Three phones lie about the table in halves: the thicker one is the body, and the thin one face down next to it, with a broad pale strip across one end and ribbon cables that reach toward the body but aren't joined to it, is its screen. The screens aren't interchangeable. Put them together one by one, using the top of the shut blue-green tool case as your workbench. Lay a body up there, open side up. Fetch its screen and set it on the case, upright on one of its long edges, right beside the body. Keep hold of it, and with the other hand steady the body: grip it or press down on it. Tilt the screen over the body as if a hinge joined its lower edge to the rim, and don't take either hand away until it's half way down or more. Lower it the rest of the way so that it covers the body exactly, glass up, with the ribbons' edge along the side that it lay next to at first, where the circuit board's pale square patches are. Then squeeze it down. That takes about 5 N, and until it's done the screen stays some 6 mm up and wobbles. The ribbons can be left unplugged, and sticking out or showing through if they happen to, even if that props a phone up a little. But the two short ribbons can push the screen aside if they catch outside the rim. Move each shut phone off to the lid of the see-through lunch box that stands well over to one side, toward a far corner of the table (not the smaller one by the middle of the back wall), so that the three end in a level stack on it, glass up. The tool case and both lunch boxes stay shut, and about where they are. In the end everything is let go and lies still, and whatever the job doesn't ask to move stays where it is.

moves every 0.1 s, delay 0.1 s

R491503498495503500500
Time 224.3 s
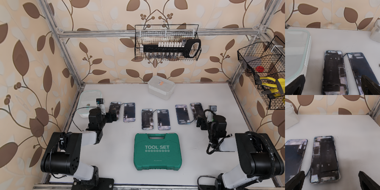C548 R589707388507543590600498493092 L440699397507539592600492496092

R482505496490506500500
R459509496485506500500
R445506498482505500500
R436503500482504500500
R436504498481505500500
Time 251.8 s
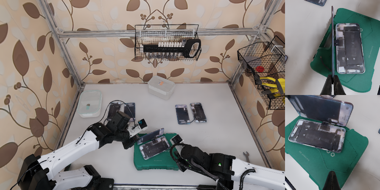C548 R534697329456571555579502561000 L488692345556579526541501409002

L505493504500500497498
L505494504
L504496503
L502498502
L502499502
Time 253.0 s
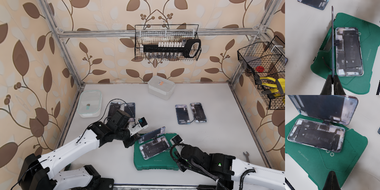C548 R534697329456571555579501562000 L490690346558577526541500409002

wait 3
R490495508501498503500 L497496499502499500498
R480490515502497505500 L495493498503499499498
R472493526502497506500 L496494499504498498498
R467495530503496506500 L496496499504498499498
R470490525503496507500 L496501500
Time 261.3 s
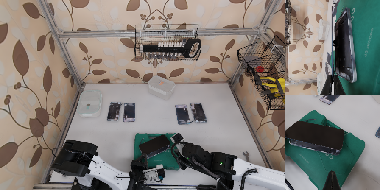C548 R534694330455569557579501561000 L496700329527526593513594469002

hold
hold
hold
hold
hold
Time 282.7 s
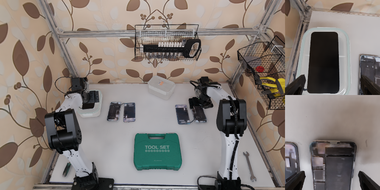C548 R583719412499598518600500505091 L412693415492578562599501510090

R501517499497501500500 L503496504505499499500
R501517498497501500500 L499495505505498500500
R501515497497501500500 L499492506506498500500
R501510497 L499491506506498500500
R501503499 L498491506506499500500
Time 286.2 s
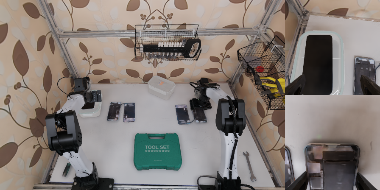C548 R584722412499599515600500504077 L415692416493575566599500511090

R492411503510501499490
R486408496511506500490
R482413486511510500490
R467431473511517502490
R455445466512522504490
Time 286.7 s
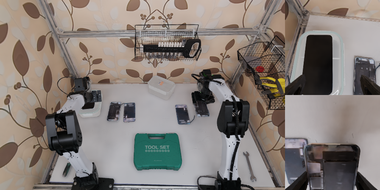C548 R583703411502598519600499498077 L415692416493575566599500511090

R446463453510527506490
R443471448509531507490
R445475444508533507490
R447477442507534506490
R448478441507535506490
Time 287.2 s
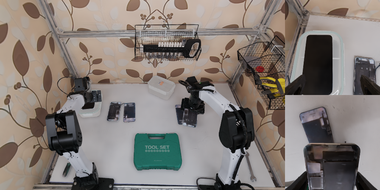C548 R562698388505598517596500471077 L415692416493575566599500511090

R449479441507536507490
R450483439506536506490
R451485438504536506490
R449487439503535506490
R447489439502534506490
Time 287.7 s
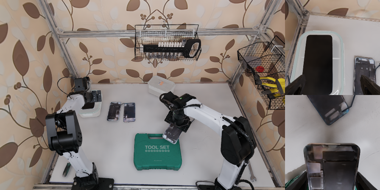C548 R539698364508598515581503441077 L415692416493575566599500511090

R454493446502529506490
R460498454502525505490
R473504471502518505490
R482509483502512504490
R491512494502507504490
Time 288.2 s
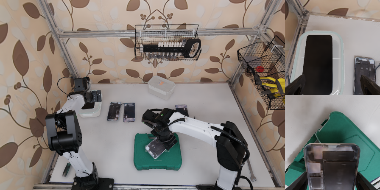C548 R521700346508599513564505423077 L415692416493575566599500511090

R496514499502504503490
R500513498501502501490
R502511495500501500490
R503505494500501499490
R505501493500501499490
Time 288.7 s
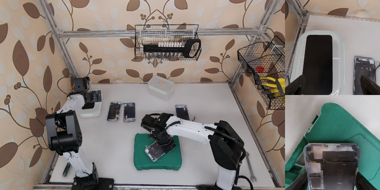C548 R522708345510599512561503421077 L415692416493575566599500511090

R505499492499501498490
R507501491498500497490
R507500491
R507500491
R506500491
R507500491
R507500491
R507500492
R507500493
R506500493
R506500493
R506500493499501498516
R506500493499500498516
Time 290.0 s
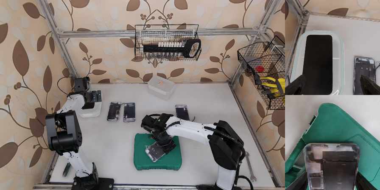C548 R522708344511599512560503420078 L415692416493575566599500511090

R506500493498500498513
R506500493
R506500493
R506500493
R505495493499500499500
R504489494
R506478494500499500500
R505467497501498501500
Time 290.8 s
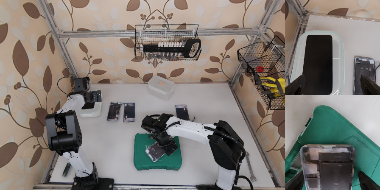C548 R524708343514599510560500420091 L415692416493575566599500511090

R502455504503495502500
R500445511505491504500
R505458531505481504500
R514477547504473503500
R525490565505467502500
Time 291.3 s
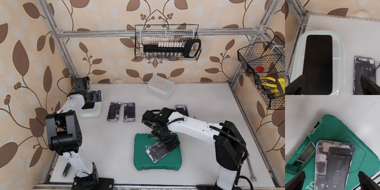C548 R526699346514599510566498425091 L415692416493575566599500511090

R526493575507462504500
R526496579507459504500
R527499580507458503500
R525500578507459503500
R523498576507461503500
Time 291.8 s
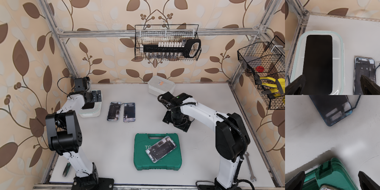C548 R543702371510599512588496452091 L415692416493575566599500511090

R520496570507464503500
R518494565507467503500
R515494555507472504500
R514494549506475504500
R510493543506480504500
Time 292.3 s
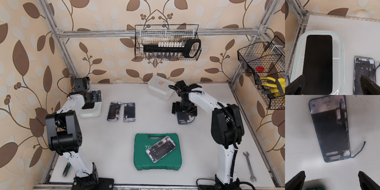C548 R555707391506599512599496483091 L415692416493575566599500511090

R507492540507483504500
R501494530506487503500
R497496522505491503500
R494493517505494503500
R494490515506496503500
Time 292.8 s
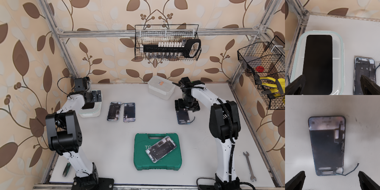C548 R560710400503599512600497497091 L415692416493575566599500511090

R494487515507497503500
R494486516507497503500
R494486516507497503500
R494486516507497504500
R495489513506498503500
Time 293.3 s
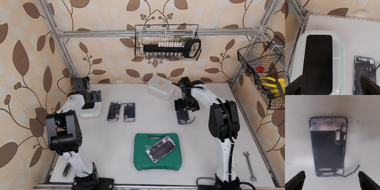C548 R559710401503599512600497499091 L415692416493575566599500511090

R497493509505499502500
R499494506504500501500
R500495504
R500496502
R501496501
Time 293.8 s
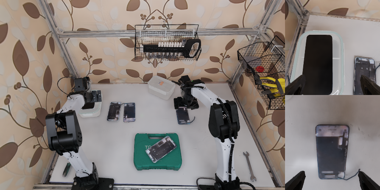C548 R558708403501599516600499501091 L415692416493575566599500511090

R501496500
R501497499
R501496499
R501497499
R501497499
R501497499
R500498499
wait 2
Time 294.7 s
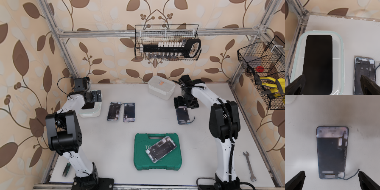C548 R558707404500598518600500501091 L415692416493575566599500511090

R500501498
R500502498
R500501498
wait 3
R499507501500501501500
R499514503500502502500
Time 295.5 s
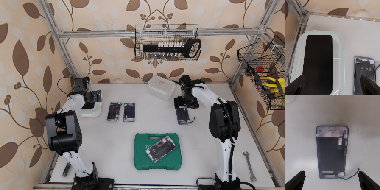C548 R558708403500598517600499501091 L415692416493575566599500511090

R499523504
R499526505
R500526505
R500525505
R500523505500501501500
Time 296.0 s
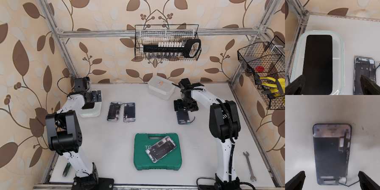C548 R558713403500599517600500500091 L415692416493575566599500511090

R500521504
R500520504
R500522503
R501524501497501500500
R501523501497501500500
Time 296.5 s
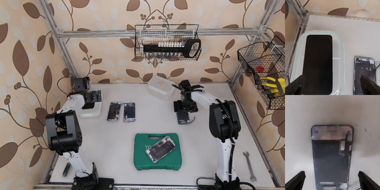C548 R558716403499598519600501500091 L415692416493575566599500511090

R501525501496501499500
R501527501496500499500
R501526500496500499500
R501523500496500499500
R501520499497500499500
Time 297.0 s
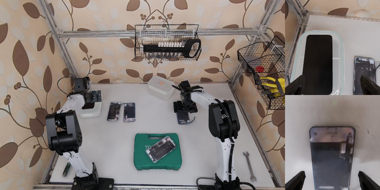C548 R558718404499598519600501500091 L415692416493575566599500511090

R501520499496500499500
R501520499496501499500
R501519499496500499500
R501516500497500499500
R501508501
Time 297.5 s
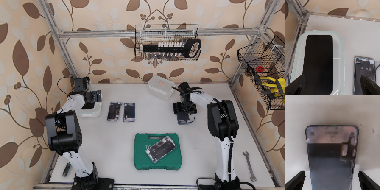C548 R558722403499599517600501500091 L415692416493575566599500511090

R500501502
R500502502
R500502501500500500464
R500501501500500500464
R500502501500500500479
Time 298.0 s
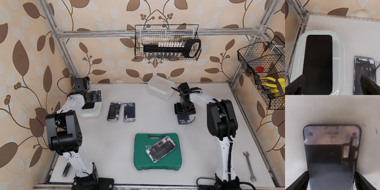C548 R558723403500599516600500500077 L415692416493575566599500511090

R500502501500500500480
R500501501500500500480
R500492502501500500490 L502498502501501499500
R499482504503500501490 L503495504503501498500
R497469503504500501490 L515492498505502495460
R495456501504500502490 L526489491507503493460
R492439498505500504490 L546484477509505488460
R489425494507501506490 L562472468513507485474
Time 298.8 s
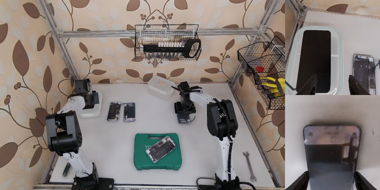C548 R558720404500599516600500500077 L417695412495576565599497511047

R479412490515501515490 L570466465516508484483
R471404489522501522490 L569467465517507484500
R463408473527501532490 L566472465515505484500
R457417461529501538490 L564475465514504483500
R456430453528500539490 L562475465514503483500
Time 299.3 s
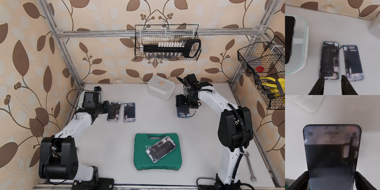C548 R553696397481593532598520498077 L444689396515567573598479499026

R456433456528500539490 L561474465515503482500
R460437464527500537490 L560473466515502482500
R465441467525500534490 L559472467515501481500
R471447472522500529490 L560472468515501480500
R474451475520500526490 L559473468515500480500
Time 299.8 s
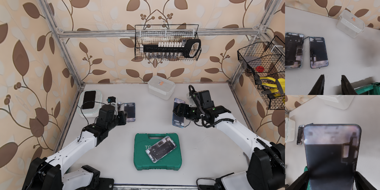C548 R543682377451570552583556503077 L472685378535553577591463484026

R479457481517500521490 L558471467514500479500
R484463485515500517490 L558468466514500478500
R489471491512500512490 L554468468514500478500
R492478495509500509490 L551471470512500479500
R494485498507499505490 L546473475510500481500
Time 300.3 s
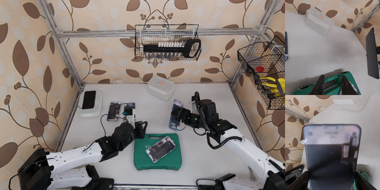C548 R538676370441555559572569508077 L499681360554535577580449467026

R495489500505499504490 L543470477509500481500
R495490500505498503490 L536470481508500482500
R495491499504498503490 L533471482508501484500
R495492498504498502490 L527472486507500486500
R495492497504498502490 L523475488505501488500
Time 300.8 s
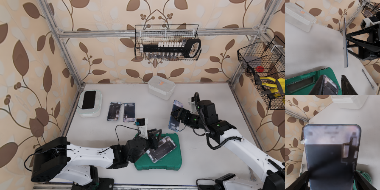C548 R538678370441555559572569506077 L516680350562523575571444458026

R495494497503498502490 L515482492503501491500
R496495497503498502490 L509490494502501495500
R496494497503498502490 L505491496502500496500
R496492497504498502490 L504491497501500496500
R495490497504498503490 L503490498501500496500
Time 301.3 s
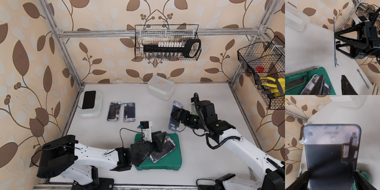C548 R538679370442557558572569505077 L520679347564519574568442456026

R496490497504498503490 L502490499501500497500
R496490497504498503490 L502490499501500497500
R496490497504498503490 L502490499501500497500
R496489498505499502490 L502490499501500497500
R496487499505499502490 L502491499501500497500
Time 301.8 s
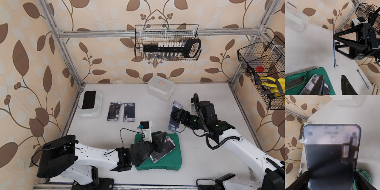C548 R538680369441557557572569505077 L520679347564519574568442456026

R497488500505499502490 L502491499501500497500
R499492501503500501490 L501493500
R499496501 L500495500
L500497500
L500498500
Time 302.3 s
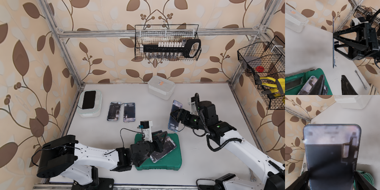C548 R537677369439553559571570509077 L521677346565517574567440455026

hold
hold
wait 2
L504499504501501499500
L509497508502502498500
L516499513503503499500
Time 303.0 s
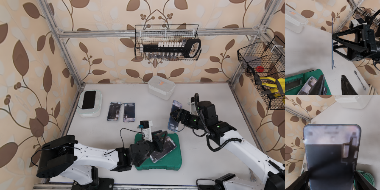C548 R537677369439553559570570509077 L521676347565515575566440455026

L520506518503503501500
L521511520501503502500
L520511519500503502500
L514509513
L510510506500501502500
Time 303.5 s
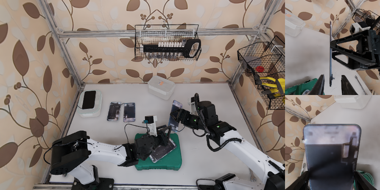C548 R537677369440553559571570509077 L527676354565513575565440454026

L505510501
L504510501499501503500
L503509501499501503500
L503509500499501503500
L503510500499502503500
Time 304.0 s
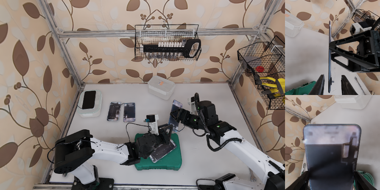C548 R537676369440553559571570509077 L528676355565512575565439454026

L502511500499502503500
L502510500499501503500
L501508500
L500505500
L500503500
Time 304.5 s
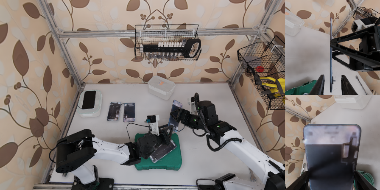C548 R537677369440553559571570509077 L529678355565514574566440454026

L499502500
L499502500
L499502500
L499502500
L499502500
L499502500
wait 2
L499501500500500501474
L499501500500500500474
L500501500500500500490
hold
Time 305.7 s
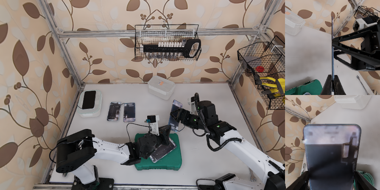C548 R537677369440553559571570509077 L529679355565515575566441454002

hold
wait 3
R501500499500499500516 L500502498
R502499498500499500516 L499505498500502501498
R506497492499498499514 L495503498501502501498
R511497487498496498500 L492496500501502500498
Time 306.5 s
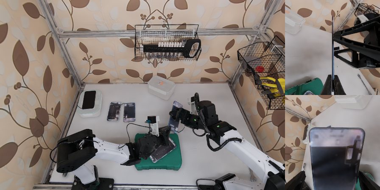C548 R537676369439553559571570509091 L528681354566517574567442453002

R516495478502491495500 L486497501503502505498
R519494472506486493500 L480499502506502511498
R515505466513477487500 L473494498511504522498
R510519461517469482500 L470490493514507531498
R507536457518464477500 L465488489517508537498
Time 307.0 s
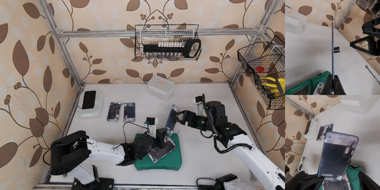C548 R542672363435552556573564525091 L523684353566524571573457446002

R507547454517462475500 L461493488518508542498
R507548454518461475500 L460500489518507545498
R507546454518460475500 L460502490518507546498
R507544455518461475460 L460500490519507545498
R507544455517462475460 L459498490520507543498
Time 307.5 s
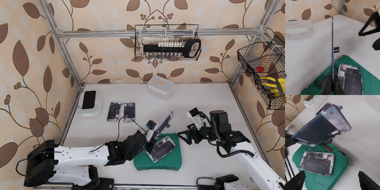C548 R545684350431560541567531567083 L510683348560541568573507432002

R508541459514467478460 L460501491519506540498
R508538462511471481460 L461503492517505537498
R507531469507478486460 L473510493512504528498
R506527474504483489476 L484514493507503520498
R503520480501489493494 L493510495500501505498
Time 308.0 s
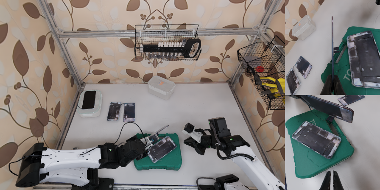C548 R547693340433568530543503590003 L499688342547555569548549427002

R502516484499494496500 L497508496495499495498
R502514486497497498500 L499502496487498488498
R502514487496498499500 L503494494480499482498
R502514488495499499500 L505486496475498478498
R502514488495499499500 L505486495472499477498
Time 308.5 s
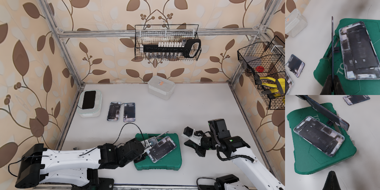C548 R547694339434569529538498593000 L497693339550562560546539420002

R502513489495499499500 L504485496472499478498
R502510490496499499500 L505484498473498478498
R501506493497499500500 L504486501481498484498
R500503496 L504490503489497490498
R500501498 L504490502494498494498
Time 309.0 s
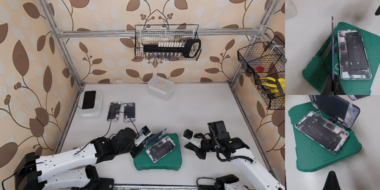C548 R547697336434571526537500593000 L496693341560566545555507416002

L505490501497498495498
L504490500497499495498
L504490500498499495498
L504491500498499495498
L504491500498499496498
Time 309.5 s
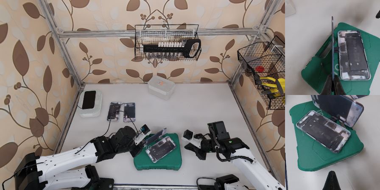C548 R547697336434571525536501593000 L496693341560567544555504417002

L504491500498499496498
L504491500499499496498
L502492501
L500495503
L499496503
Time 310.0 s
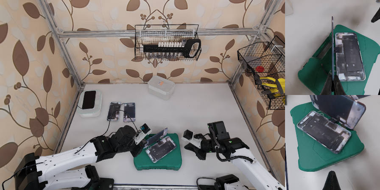C548 R547697336434571524536502593000 L498692340563566541555499417002

L499497503
L499497503
L499498502
L499498502
L500499501
